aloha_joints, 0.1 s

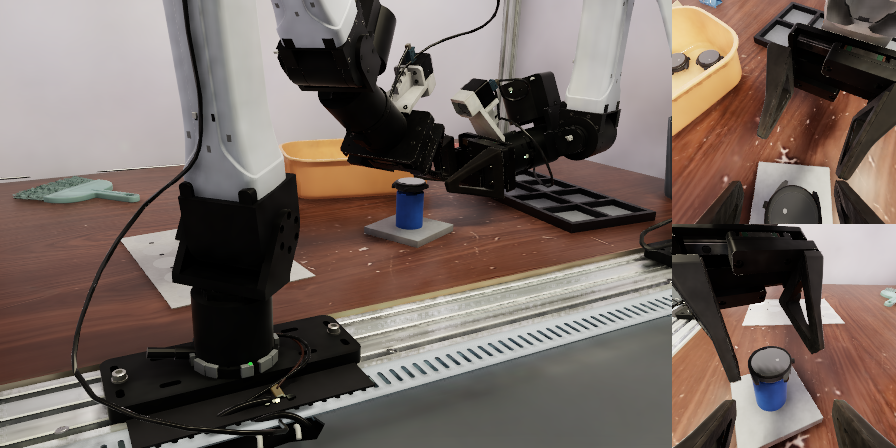R joints 21 111 23 66 -68 -20, 234 -46 66, -2 99 -17, 100 2 1, 66. L joints -48 81 34 10 10 9, 226 0 88, 38 -70 -60, -88 -47 0, 63. Camera -429 419 266, 86 -41 -32, -43 -90 0
[-0.841, 1.416, 0.591, 0.172, 0.183, 0.154, 0.68, 0.372, 1.942, 0.407, 1.159, -1.195, -0.343, 0.71]

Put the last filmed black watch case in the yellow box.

[-0.848, 1.406, 0.676, 0.048, 0.164, 0.165, 0.69, 0.243, 1.829, 0.427, 0.704, -1.356, -0.656, 0.72]
